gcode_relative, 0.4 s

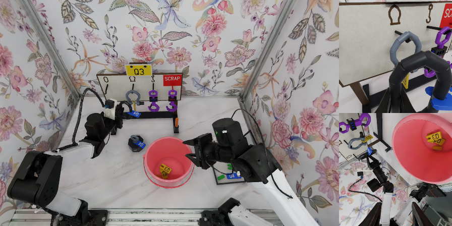R 171 -124 324, 42 67 -62, -70 -20 -69, 44. L 442 182 221, 93 -34 -11, -35 -94 -5, 14. Camera -130 -55 880, 64 0 -77, 0 -100 1

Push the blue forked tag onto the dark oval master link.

T1 G91 G1 X-4.5 Y2.5 Z2.4 A1.9 B1.0 C-1.2 S43.7
T2 G91 G1 X5.2 Y41.9 Z2.0 A-1.4 B-0.3 C8.5 S0.0
